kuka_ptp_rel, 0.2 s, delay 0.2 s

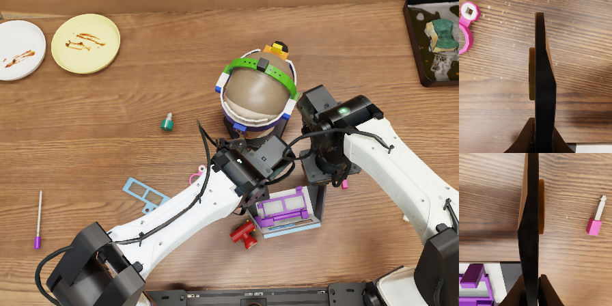R joints 23 94 71 -73 -1 14, 245 -145 109, -8 -2 -100, 17 -99 1, 10. L joints -49 95 67 -56 -11 -60, 228 28 93, 20 3 -98, 17 -98 0, 5. Camera 36 34 888, 33 1 -94, -3 -100 -3

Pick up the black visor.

R: GRIP(0.0)
L: GRIP(18.3)
